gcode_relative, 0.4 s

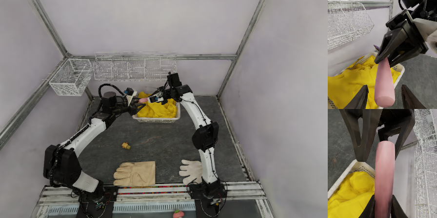R 460 13 286, 19 86 -48, 62 27 73, 21. L 420 70 291, 54 -81 -22, -83 -56 3, 50. Camera -111 -43 879, 63 -3 -77, -3 -100 1

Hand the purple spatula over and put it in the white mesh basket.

T1 G91 G1 X0.0 Y0.0 Z0.0 A0.0 B0.0 C0.0 S0.0
T2 G91 G1 X0.3 Y0.1 Z0.2 A0.1 B0.2 C-0.2 S49.5
